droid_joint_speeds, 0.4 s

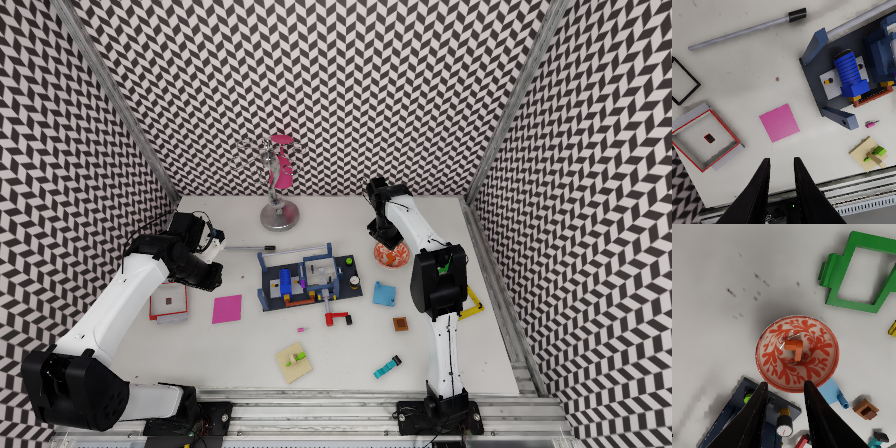R joints 15 126 117 -74 9 60, 447 -213 105, 14 -13 -98, -72 -69 -1, 39. L joints -7 79 73 -68 2 8, 286 265 166, 25 -6 -97, -26 -97 0, 24. Camera -107 -60 880, 63 0 -77, 0 -100 -1

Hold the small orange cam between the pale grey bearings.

[-0.06, 0.17, 0.20, -0.07, -0.02, 0.01, 0.56, 0.00, 0.00, 0.00, 0.00, 0.00, 0.00, 0.73]
